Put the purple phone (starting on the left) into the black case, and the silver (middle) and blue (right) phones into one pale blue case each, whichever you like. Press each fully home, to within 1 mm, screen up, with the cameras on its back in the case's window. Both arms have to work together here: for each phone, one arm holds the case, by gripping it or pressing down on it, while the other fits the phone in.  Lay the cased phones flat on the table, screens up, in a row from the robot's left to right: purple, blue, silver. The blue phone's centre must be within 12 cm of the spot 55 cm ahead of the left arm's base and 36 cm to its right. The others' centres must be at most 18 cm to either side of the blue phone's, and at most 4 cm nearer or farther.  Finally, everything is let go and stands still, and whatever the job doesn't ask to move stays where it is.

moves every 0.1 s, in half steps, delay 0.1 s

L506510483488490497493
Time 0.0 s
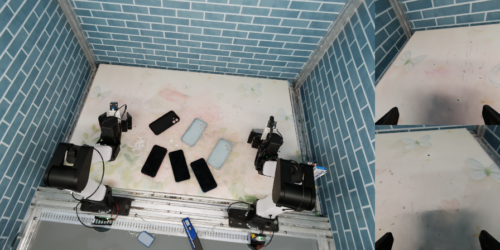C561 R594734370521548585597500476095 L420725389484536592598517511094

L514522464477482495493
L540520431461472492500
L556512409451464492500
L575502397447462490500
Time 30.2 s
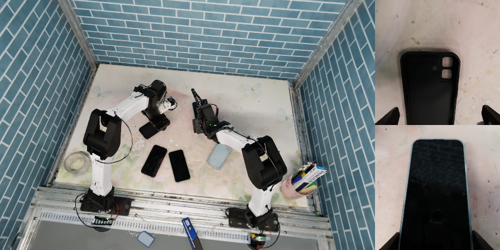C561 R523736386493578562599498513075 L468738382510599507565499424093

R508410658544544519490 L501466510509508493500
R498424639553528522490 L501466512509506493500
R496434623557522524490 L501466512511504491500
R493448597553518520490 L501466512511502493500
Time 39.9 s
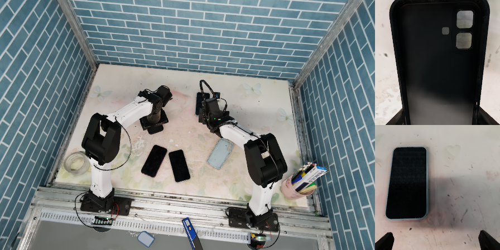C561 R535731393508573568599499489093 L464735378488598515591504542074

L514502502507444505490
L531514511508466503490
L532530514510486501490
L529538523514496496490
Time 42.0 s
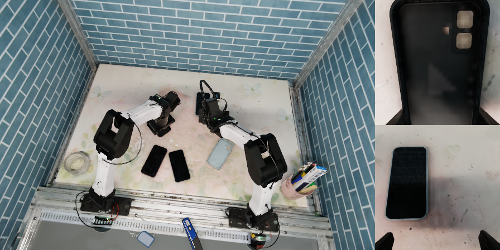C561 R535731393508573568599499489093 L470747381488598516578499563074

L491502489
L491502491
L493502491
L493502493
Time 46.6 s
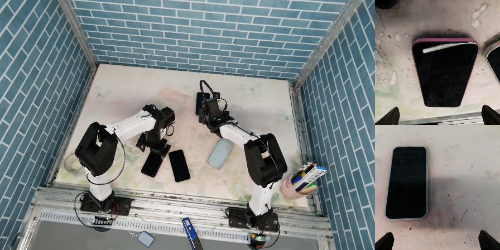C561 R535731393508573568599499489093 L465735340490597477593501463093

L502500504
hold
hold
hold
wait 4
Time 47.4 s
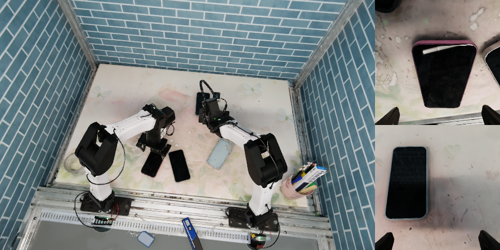C561 R535731393508573568599499489093 L466735340491597478593501463093

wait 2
L507518505
L513534511
L513546509
L509548507
L506540501
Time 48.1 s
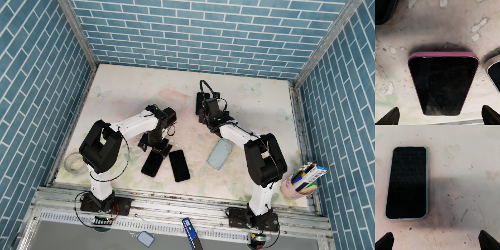C561 R535731393508573568599499489093 L467739342490597477593501463093

L500540496
L497538492
L497536492
L497526492
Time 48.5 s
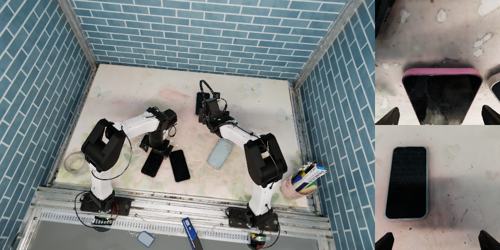C561 R535731393508573568599499489093 L467743343491597479593500463093

L497520492
L497514490
L495514489
L495512489
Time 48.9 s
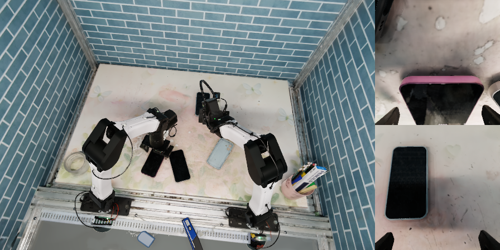C561 R535731393508573568599499489093 L468745343492597479593500463093

L494512487
L495510489
L497506492
hold
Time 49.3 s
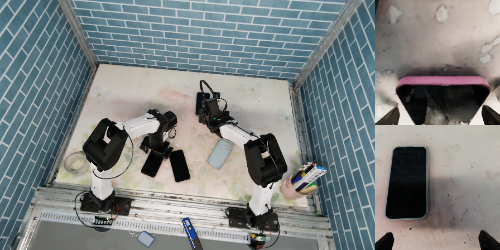C561 R535731393508573568599499489093 L467746342490597478593501463093

hold
hold
L500500500500502500468
L500500500500502500468
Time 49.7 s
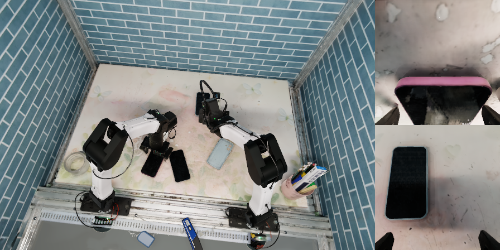C561 R535731393508573568599499489093 L467746342490597478593501462086

L500500500500502500483
L500500500500500500491
L500500500500500500491
L500500500500502500491
L493474491496502502490
L486448483493500507490
L482414482491500507490
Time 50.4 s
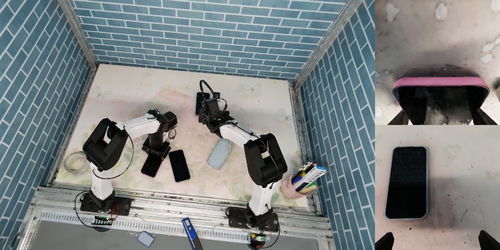C561 R535731393508573568599499489093 L467746341490597477593501462071

L483386488494502505490
L467384508498478502490
L448392524500454500490
R477496493500490500500 L426416541498432500490
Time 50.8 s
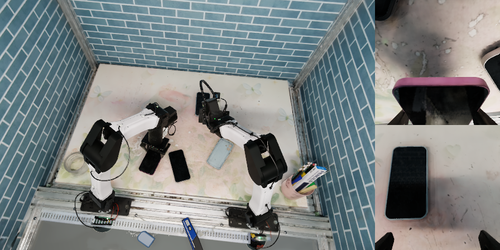C561 R535731393508573568599499489093 L466735342489596475594502465071

R454494485498480500500 L415434550498422500490
R406484468496458500500 L416448554498422498490
R362474451496440500500 L420456555498422496490
R337464446498430502500 L423472565499424494490
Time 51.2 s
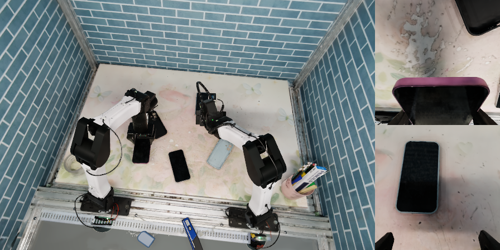C561 R528732390501574567600499499093 L452728352498596473600503502071

R333454449502430504500 L426490573501424494490
R334454461507434507500 L427510581503424494490
R333458469511436509500 L430520591507426493490
R334476471513438509500 L437516582509438495490
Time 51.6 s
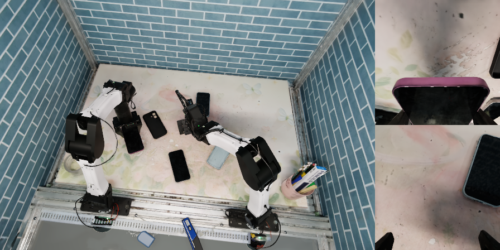C561 R503730381478575563594500533093 L438729363509596474592502540071

R336496470515438510500 L441510569510452499490
R370506477511452507500 L458500541506470501490
R402504485507466505500 L470494522504482502490
R441492499506482503500 L483488512502490502490
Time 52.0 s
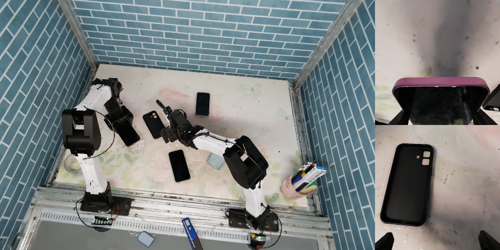C561 R482735375462574555582500557093 L429734372514597479580502560071

R467488508504492504500 L489486509502494500490
R479484508504496504500 L491486509502494500490
R481482508504498504500 L491486507
R481478508505498506500 L491484505
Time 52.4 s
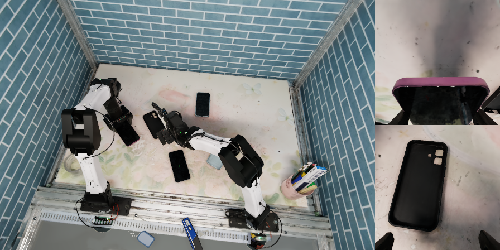C561 R478737374460575553580499561093 L429734372514597479580502561071

R481478508505498506500 L491484507504494500490
R481478508505498506500 L494486505
R481478508505498506500 L498488500
R485480508504498504500 L500490498
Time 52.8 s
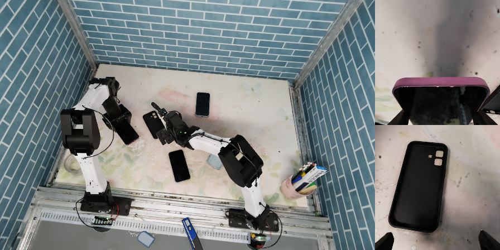C561 R478736374460574553580500561093 L427733373514597480578501562071

R488488503 L502492498
R496496500 L502492500
L502492500
L502492500
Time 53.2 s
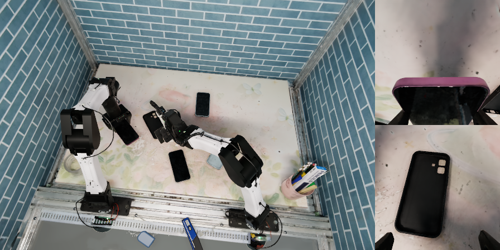C561 R476734375458573554579500561093 L427733373514597480578502563071

L500492500
L500494500
hold
hold
hold
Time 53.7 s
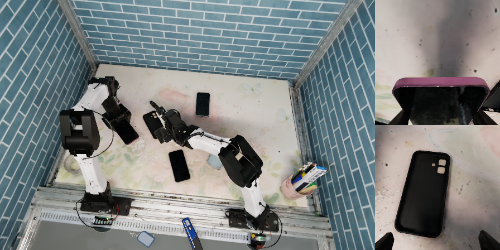C561 R476734375458573554579500561093 L427732373514597481578501563071

hold
R490504499500506500500
R480504498500512500500
R468508498500520500500
R462510498500528500500
R470516501500530500500
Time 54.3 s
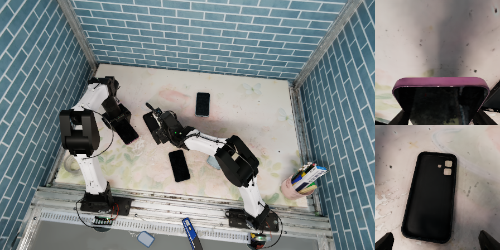C561 R471735374459573555580500559093 L427732373514597481578501563071

R482524504498530500500
R501534506498524498500
R511540509500520498500
R513536509500514498500
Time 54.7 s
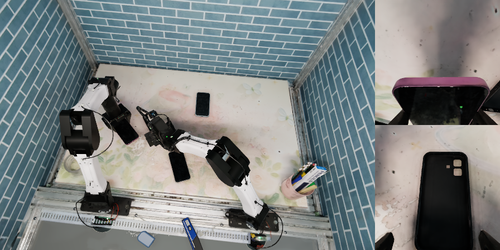C561 R466739373465573558585500552093 L427732373514597481578501563071

R509530509502510500500
R507524507502508502500
R507524505502508502500
R508520503502508502500
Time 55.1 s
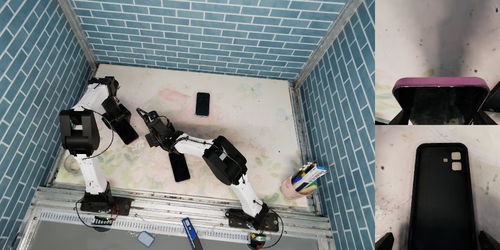C561 R466743374466573559587500550093 L427732373514597481578501563071

R512518501502506500500
R512514501502506498500
R512512501502506498500
R512510501502506498500
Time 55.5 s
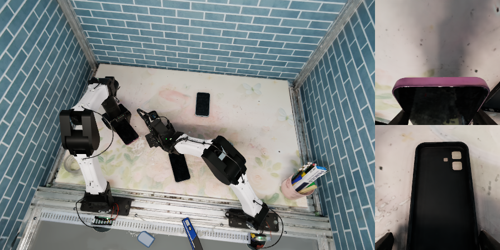C561 R466744374466573559587500550093 L427732373514597481578501563071

R512510501500506498500
R510510499
R506508499
R504506500
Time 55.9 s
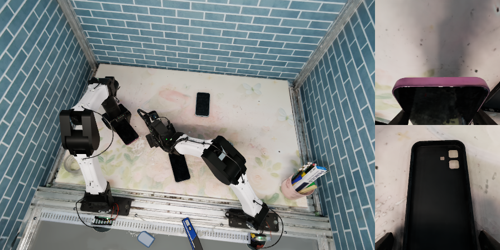C561 R467745374467573560588500548093 L427732373514597481578501563071

R504504498
hold
hold
hold
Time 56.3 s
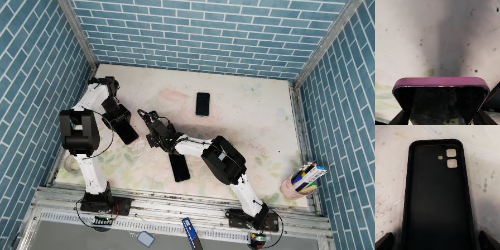C561 R468745375468573561588500547093 L427732373514597481578501563071

hold
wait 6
R502502498500500500477 L485500514498512500490
R502502498500500500477 L471500525498524500490
R502502500500500498487 L462500535498530500490
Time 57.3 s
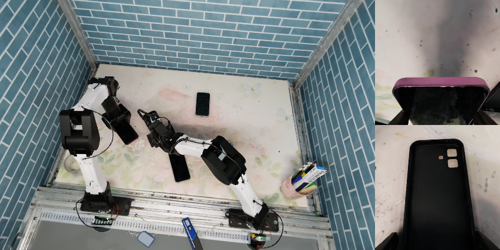C561 R467745374467572561588500547079 L427732374514597481579500561071

R504502502 L459504533498534502490
R504502502 L473504513494526503490
R504502502 L486502500494520503490
R504502500500500498506 L495502494494512503490
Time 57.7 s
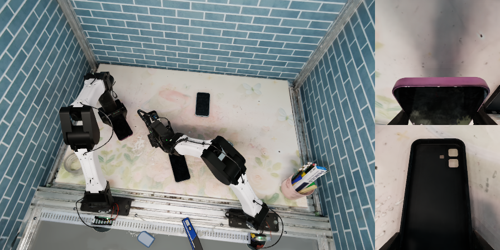C561 R467745374467572561588500547075 L422732379513597481586499552071

R504502500 L495502494494508503490
R504502500 L496502496494504503490
R504502500 L498502498496504502490
hold
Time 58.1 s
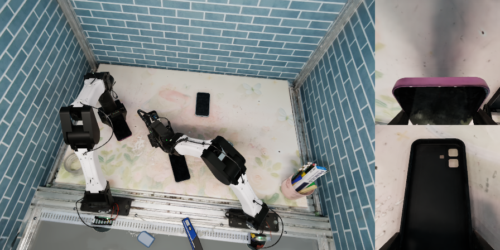C561 R467745374467572561588500547075 L421732379512597480587500549071

hold
hold
hold
hold
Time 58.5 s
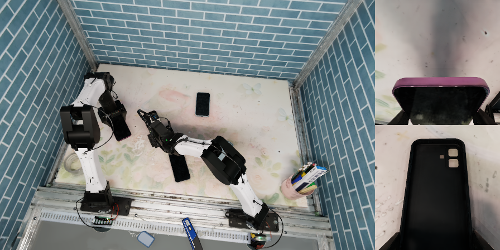C561 R467745374467572561588500547075 L421732379511597479588501548071

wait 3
L515500510
L528502519
L561504539500502500490
L589508552498504500490
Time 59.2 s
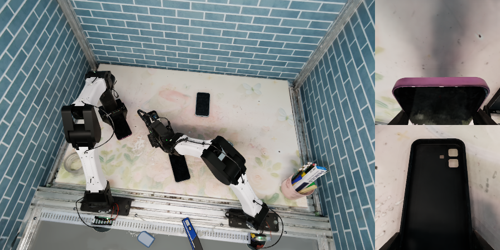C561 R467745374467572561588500547075 L422732381510597479588501547071

L608508562
L612508560496500498490
L607506554502496496490
L602504551509496493490
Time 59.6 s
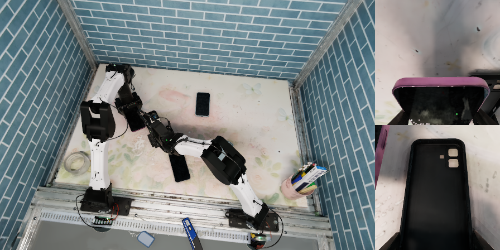C561 R467745374467572561588500547075 L439734394508598481591501542071

L592508530507496493490
L583512519505496493490
L560520495496494496490
L540524477488492499490
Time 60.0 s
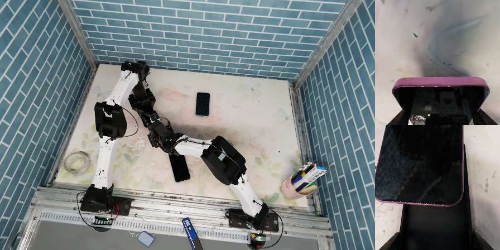C561 R467745374467572561588500547075 L453736399509599486591497540071

L523518473490492499490
L517512476492494499490
L514506482496494496490
L516490498504496496490
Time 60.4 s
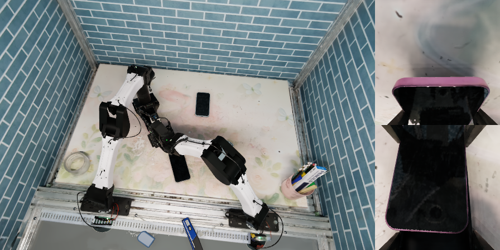C561 R467745374467572561588500547075 L455740395508597479591502542071

L514486502506496495490
L513482505507496495490
L513482505507498495490
L512482503506498495490
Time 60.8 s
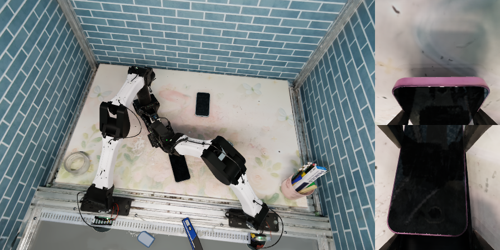C561 R467745374467572561588500547075 L456741395508597478591503542071

L513478505506498495490
L511478505506498495490
L506482503506498495490
L502488504
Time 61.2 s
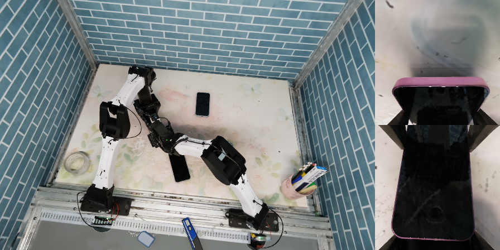C561 R467745374467572561588500547075 L457740395509597479590501543071

L500496502
L498506500
L496510498
L496510498
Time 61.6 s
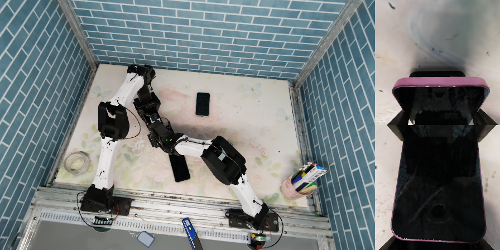C561 R467745374467572561588500547075 L458738395511598482590498543071

L496510498
L498510498
L498508498
L498508498
L498508498
L500508498
L500506498
L500506500
L500510496
L499512494496500500490
L499514490
L499510492496500500490
L504510485
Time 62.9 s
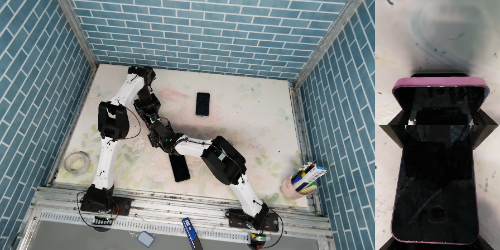C561 R467745374467572561588500547075 L457740394510597480590500543071

L510502483
L514500478
L518488478
L517490476
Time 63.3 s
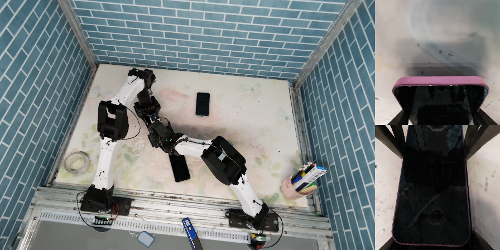C561 R467745374468573561588499547075 L457743393510597479590500544071

L517492472
L512486479
L508486483
L508486485
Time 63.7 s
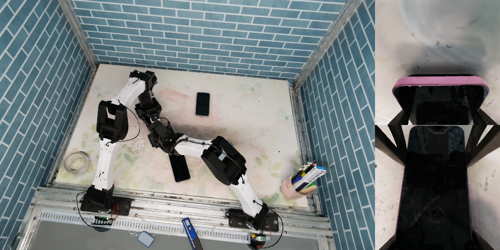C561 R467745374468573561588499547075 L459743391510597480590500544071

L508486485
L506486485
L506486485
L507486487
L505486491
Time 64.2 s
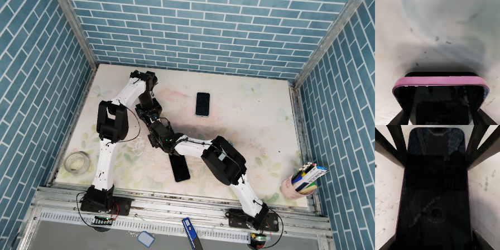C561 R467745374468573561588499547075 L459743390510597479590500544071

L501488494
L500490498
L496492504
L495492507
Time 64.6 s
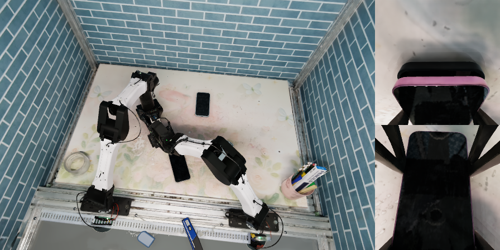C561 R467745374468573561588499547075 L460742388510597477590501543071

L495492507
L497494506
L497498506
L499502506
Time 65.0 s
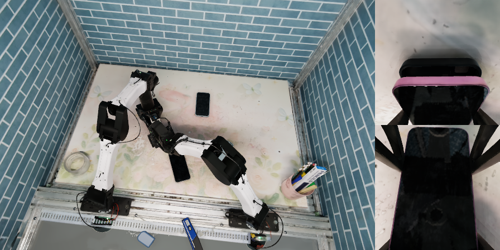C561 R467745374468573561588499547075 L460741388510597478590500543071

L498504504
L498504504
L498504504
L498504504
L500502504
L500502504
L500502504
L500502504
L500502504
L500508502
L500514502
L498522500
L498528496
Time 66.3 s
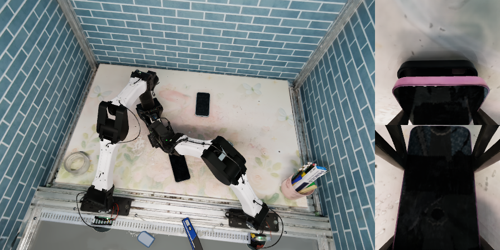C561 R467745374468573561588499547075 L461741389511597479590499543071

L498530496
L498526498
L500520498
L500520498
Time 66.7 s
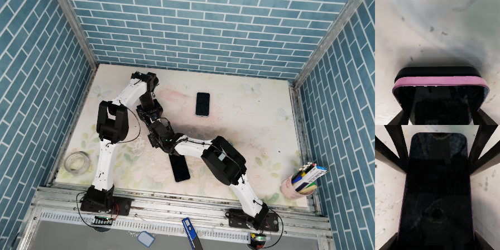C561 R467745374468573561588499547075 L460743389511597479590499543071

L500520498500500502514
L500520498500500502511
L500520498498500500508
L504518500
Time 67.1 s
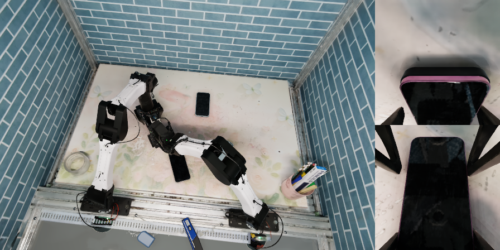C561 R467745374468573561588500547075 L459744389511597480590500544082

L502512496
L501512494
L499486492
L499462492
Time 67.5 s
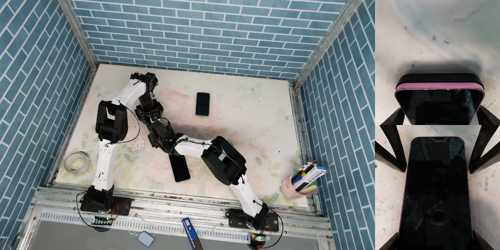C561 R467745374468573561588500547075 L460745390511598481590498544082

L499442492
L499432494
L498452484
L499470478494500503500
